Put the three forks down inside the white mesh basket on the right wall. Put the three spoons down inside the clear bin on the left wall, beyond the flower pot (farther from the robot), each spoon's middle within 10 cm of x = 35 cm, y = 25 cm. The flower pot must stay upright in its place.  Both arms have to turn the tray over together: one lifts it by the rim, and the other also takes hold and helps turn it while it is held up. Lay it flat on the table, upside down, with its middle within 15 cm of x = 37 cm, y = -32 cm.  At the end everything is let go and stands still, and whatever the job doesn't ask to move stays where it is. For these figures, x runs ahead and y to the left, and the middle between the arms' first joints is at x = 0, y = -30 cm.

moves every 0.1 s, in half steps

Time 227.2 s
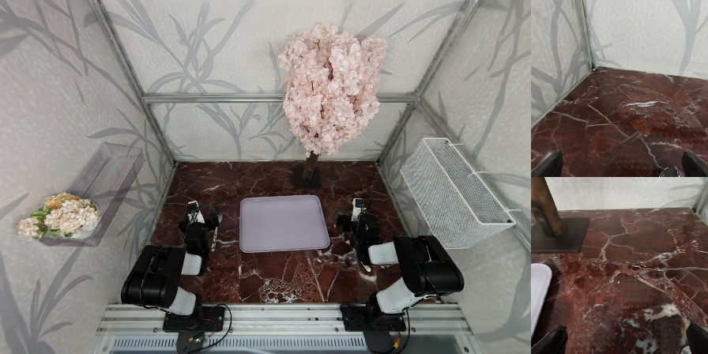C551 R590708373506540591600497495093 L429695366471517594595499530094

R494510510485496495460
R486522520470492492460
R483524525457490489471
R479526521451488487491
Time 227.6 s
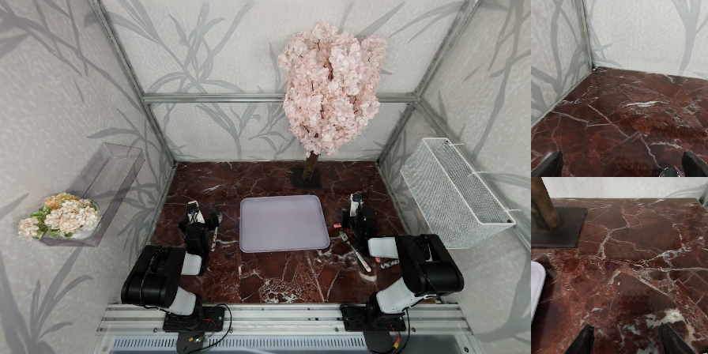C551 R590709378506550586600494497048 L429695366471517594595499530094

R479532503444486486495
R481538489439484485500
R484536476436484485500
R485534469435484486500
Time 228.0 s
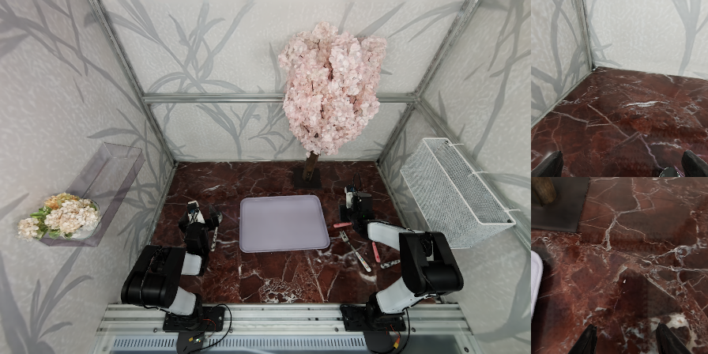C551 R588710380505568573599488504045 L429695366471517594595499530094

R486534459432484487500
R486530451432484487500
R486526443432482487500
R485522437434482488500
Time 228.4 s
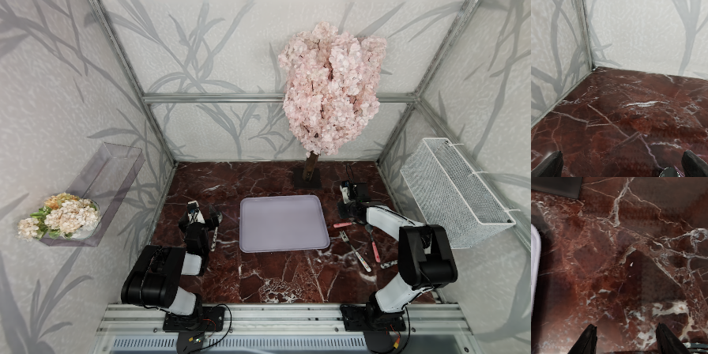C551 R586711378506585552598485514045 L429695366471517594595499530094

R485518432433482490500
R484514426433482490500
R484508420433482492500
R485506413433482492500
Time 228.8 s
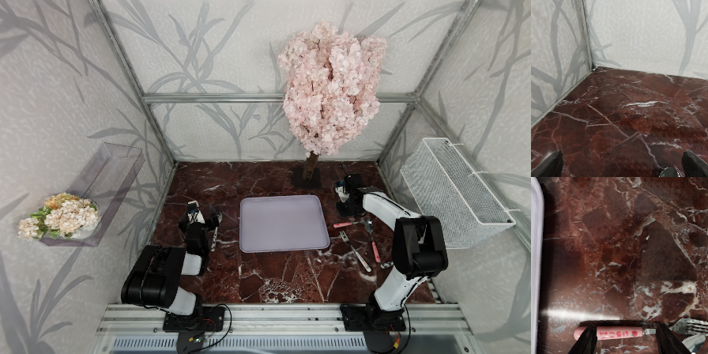C551 R585711373507596528596486524045 L429695366471517594595499530094

R486502409433482492500
R489498406433482492500
R490494407436482492500
R492488411440484493500
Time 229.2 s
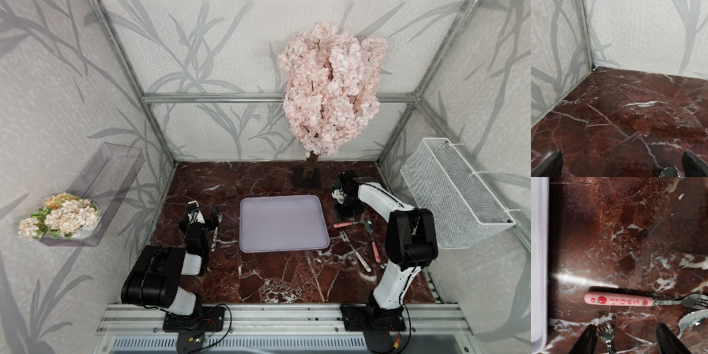C551 R583710365510599504593490534045 L429695366471517594595499530094

R493488420447486494500
R493486428454488495500
R495486438460490497500
R496486444463492497500
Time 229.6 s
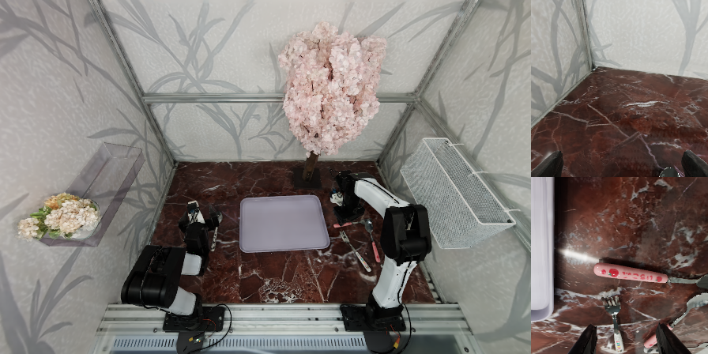C551 R583709359512598488592494539045 L429695366471517594595499530094

R496486449467492498500
R495486451469492497500
R495486451470492498500
R494486458473492498500
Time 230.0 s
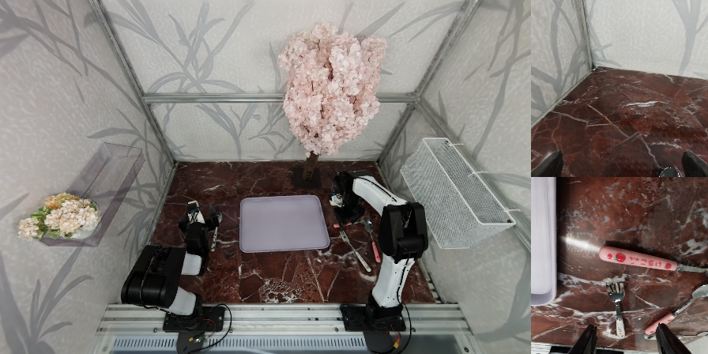C551 R583708356514597479591496541045 L429695366471517594595499530094

R496490465477494499500
R496490470482496500500
R495492472484496500500
R495492475486496501500
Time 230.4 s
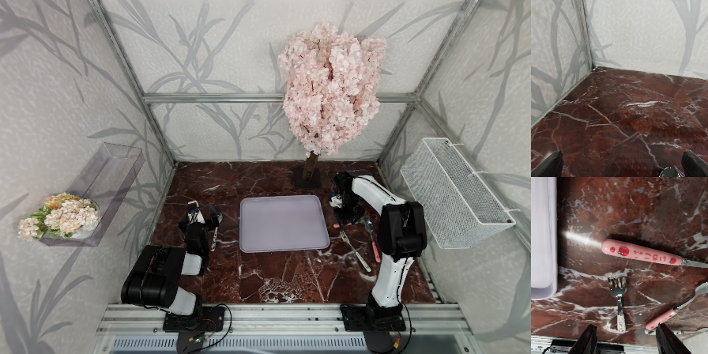C551 R583708354514596476591497542045 L429695366471517594595499530094

R495492475487496500500
R495494478487496500500
R497496485490498499500
R499498489494498500500
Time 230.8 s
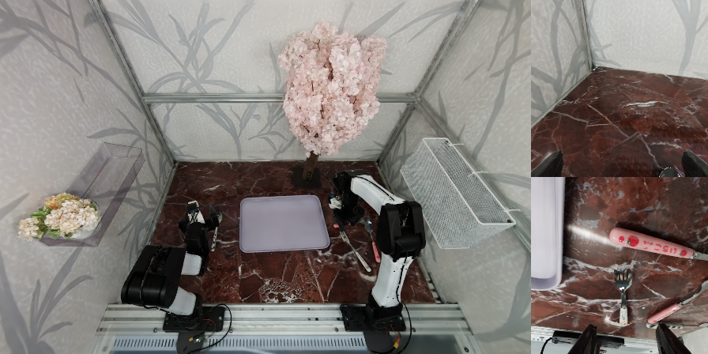C551 R582707352515595472590499543045 L429695366471517594595499530094

R501498496
hold
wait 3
R503526497498502499500
R502550494
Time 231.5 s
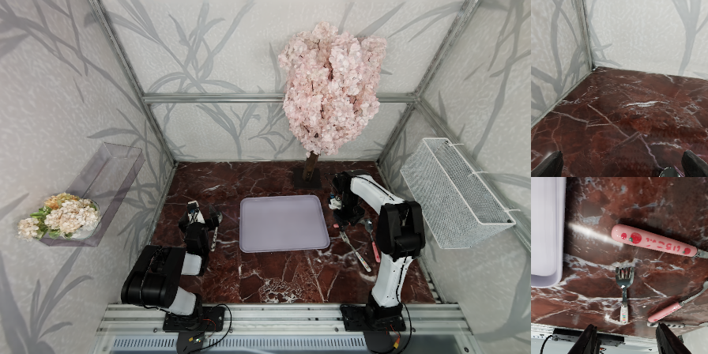C551 R582708351515594471590500544045 L429695366471517594595499530094

R502552494
R501558498497502497500
R500554506
R502550504
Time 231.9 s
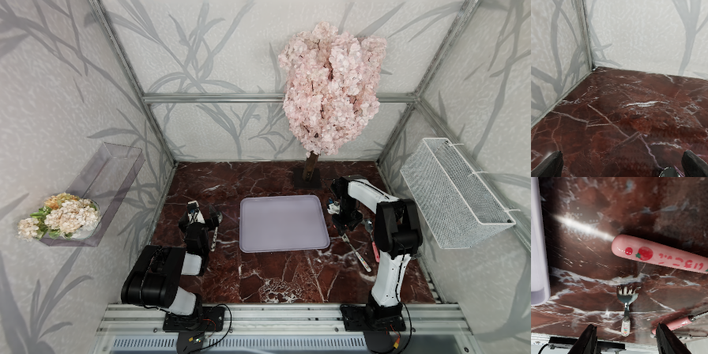C551 R582715350515594468590501544045 L429695366471517594595499530094

R502548501
R502540504
R500538506
R502534504
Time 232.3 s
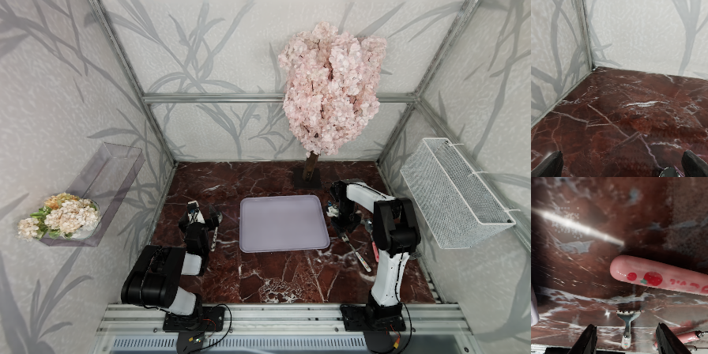C551 R582720350515594468590500544045 L429695366471517594595499530094

R503532503
R502530501
R502530501
R502528501
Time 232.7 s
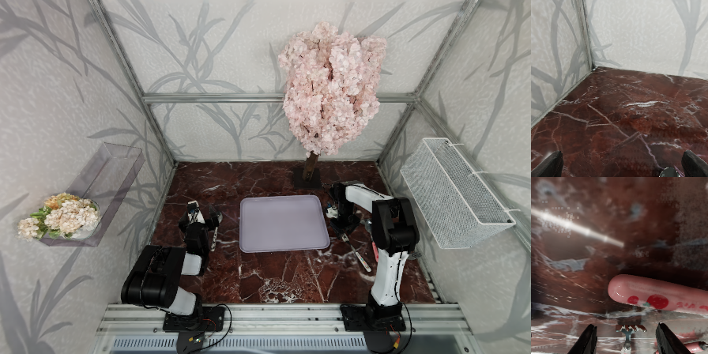C551 R582722350515594469590500544045 L429695366471517594595499530094

R503522500
R503518500
R503514500
R503514500
R503514500
R503514500
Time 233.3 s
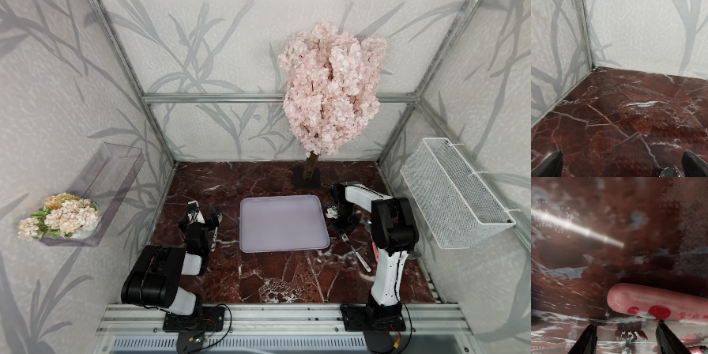C551 R582723350515594469590500544045 L429695366471517594595499530094

R503514500500502497460
R503514500500502497460
R501514498498502499477
R501514498498502499479
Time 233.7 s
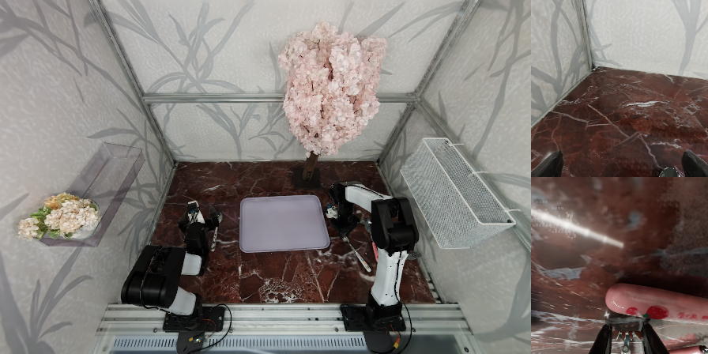C551 R582723350515594469590500544022 L429695366471517594595499530094

R501514498498502499479
R501514498498502499479
R501514498
R501514498
R501514498
R501514498
R501514498
R501514498
R501514498
R501514498
R503484500501502498490 L499512502491500498464
R506454502505502497490 L499522504481502497464
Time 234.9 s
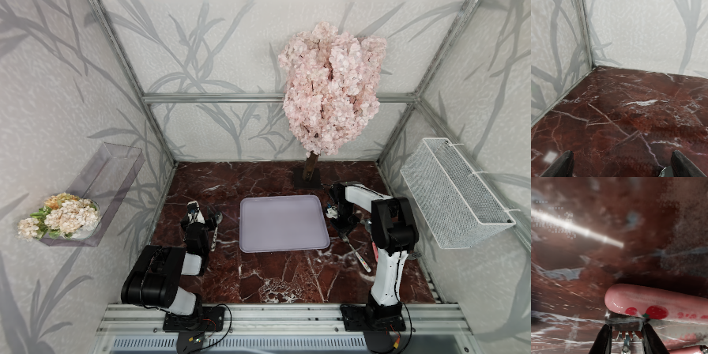C551 R582723350515594469590500544022 L429696366471519594595500530068

R507430504508504497490 L499528507477502496481
R515404507516506493490 L501528508474504493500
R520382514526508494490 L498536509468502491500
R521390513528508492490 L496534505470502492500
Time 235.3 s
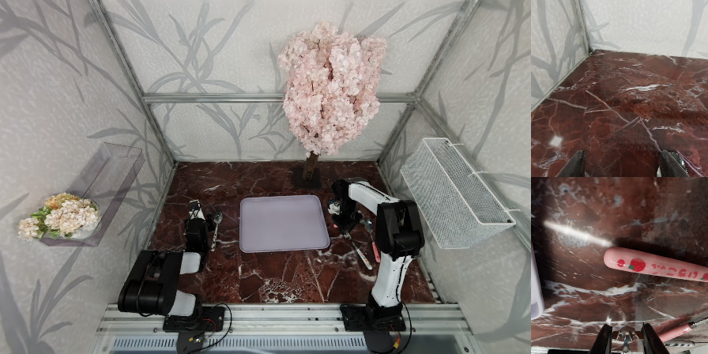C551 R583714351515596475591496541022 L429700367472531591596502529058

R531392510532512490490 L497536503465502491500
R538396511535514487490 L498538499461504490500
R536412510532514488490 L498532499467502493500
R541406514536516486490 L500528494464502490500
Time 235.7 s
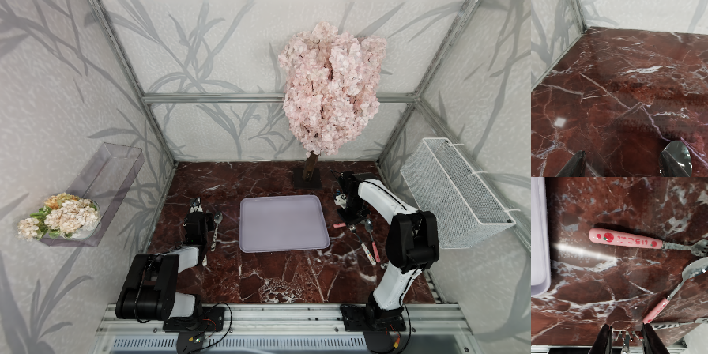C551 R585702353518598488593488536022 L429704368475546585596503527058

R544402517539516486490 L501530490459502489500
R539410515536514486490 L499522492464502490500
R543398521540516487490 L501518490462502489500
R543394524544516485490 L500520484458502488500
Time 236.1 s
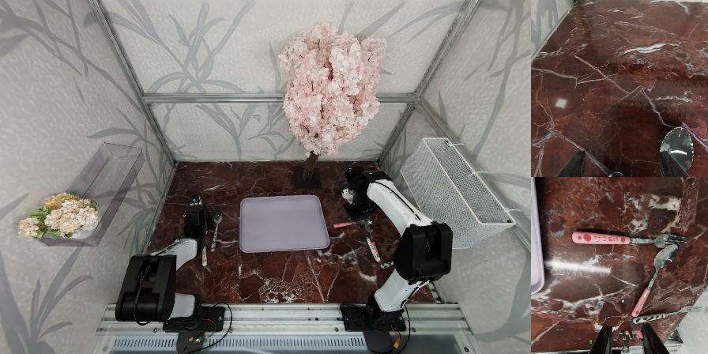C551 R589692355522598502594479528022 L429707367478561576597504525058

R539404523540514487490 L499514486462502489500
R539398523543516487490 L500514484459502489500
R539392528547516485490 L501520477454502486500
R537400527544516488490 L501520480458502488500
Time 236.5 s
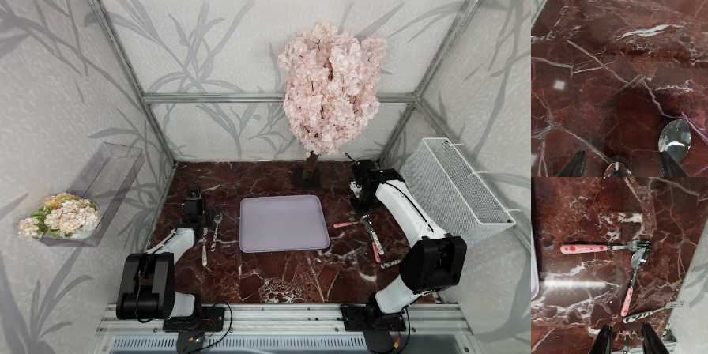C551 R593682357527595515594471519022 L429707367482574565597503523058

R539392528547516488490 L501520474455500488500
R538384530550518488490 L503520469451500487500
R535394527547516488490 L502518470457500489500
R535386527550518488490 L502514467456500486500
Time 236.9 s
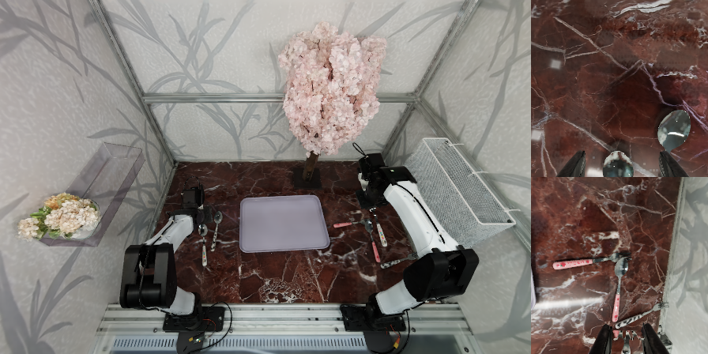C551 R596671360531591528593465509022 L429708366486585550598503522058

R536380526553518487490 L503516460454500486500
R534386524550518488490 L502512464457500489500
R536378523553518490490 L504510461457500489500
R536372520554520489490 L505508457455500488500
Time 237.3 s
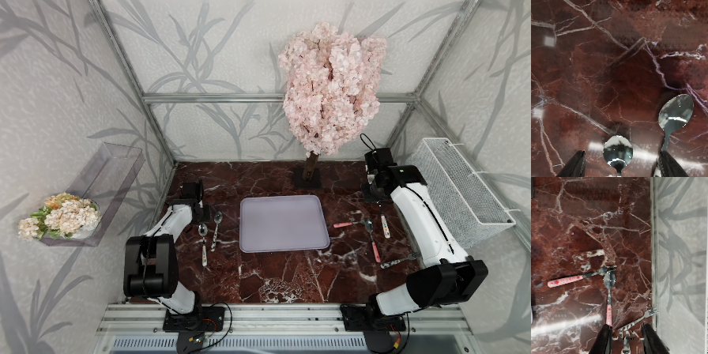C551 R599661363537584540592461498022 L429708364491593534598502521058

R533378520553520490490 L504508459459498489500
R534372516556520490490 L504504459461498490500
R534366513557522491490 L505504454461500490500
R532372509553520493490 L503502460465500491500
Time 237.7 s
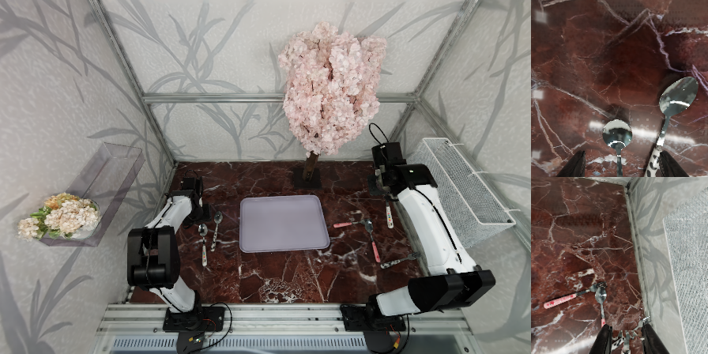C551 R602649365542575551590459485022 L430708361495598520598501521058

R533364507556522493490 L501502462468500491500
R534360503559522493490 L503500460470500492500
R531370500556520493490 L503498466472500492500
R532362496558522494490 L503498466474500493500
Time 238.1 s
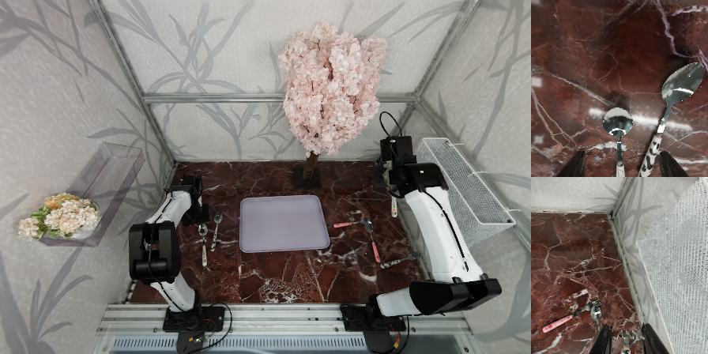C551 R604638367548565559588461472022 L430708358497599510598500522058

R533356492561524494490 L502496467472500492500
R531362492556522496490 L502498467474500493500
R533360486559524496490 L502498473480500496500
R533356481561524497490 L501500474484500497500
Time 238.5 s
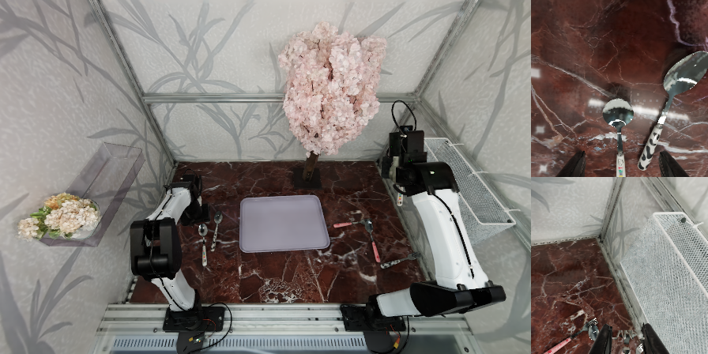C551 R607626368554553565584465459022 L430708356499600503598500522058

R530364478558522497490 L501500480487500497500
R531358474559524498490 L500498484489500498500
R531352466562524498490 L499498486490500497500
R530364468557522499490 L499500489491500498500
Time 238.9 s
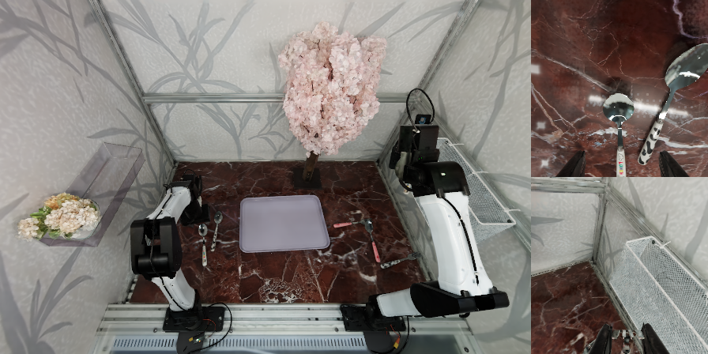C551 R610613367560540569580472447022 L430708355500600500598500522058

R531364464559524498490 L499500489
R534362461561528500490 L501500493
R531374461555526500490
R536368455558528500490
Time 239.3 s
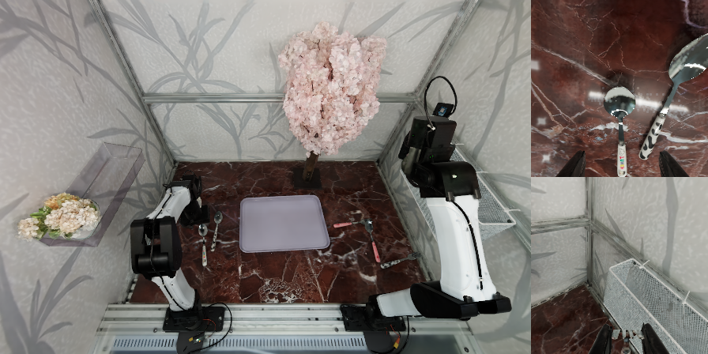C551 R614601364567527570575481436022 L430708354500600497598500522058

R539372454558532500490
R533394462550528500490
R542394460551532499490
R550394454551536499490
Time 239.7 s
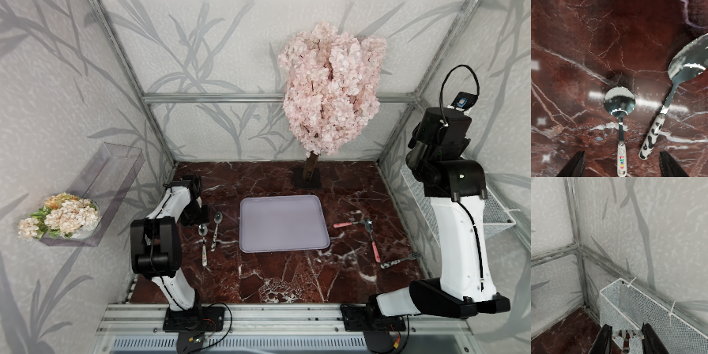C551 R617590362574515566567491426022 L430708354500600497598500522058

R567398444549542498490
R577402435548546496490
R587426427537546497490
R587442427530544499490
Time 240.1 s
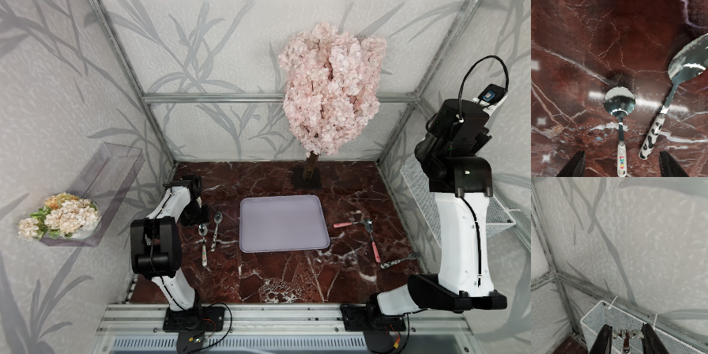C551 R628583358585507552552500414022 L430708354500600497598500522058

R582472436522536505490
R574500448515530510490
R557530464510518516490
R541550480506510524490
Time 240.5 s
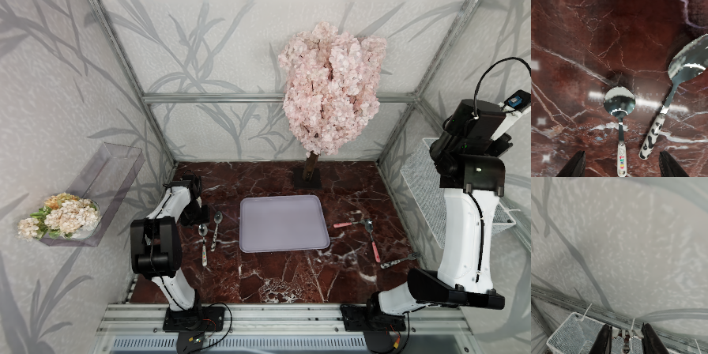C551 R639587353592511538538503408022 L430708354500600497598500522058

R529552491506504524490
R524560497505500525490
R524564500503500527490
R523564501503498527490
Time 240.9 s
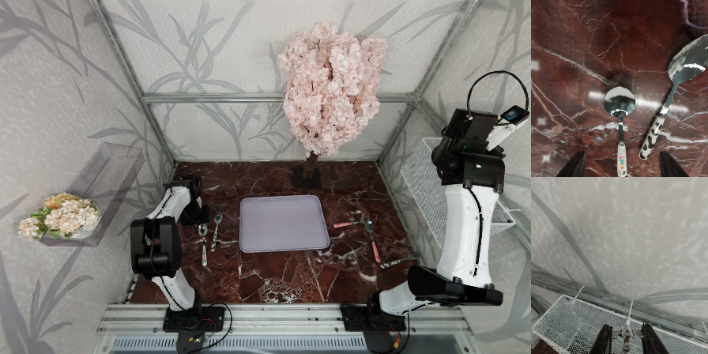C551 R644600354590525536537502407022 L430708354500600498598500522058

R523564501503498527490
R522566505503498527490
R522560505505500525490
R520554507506500524490
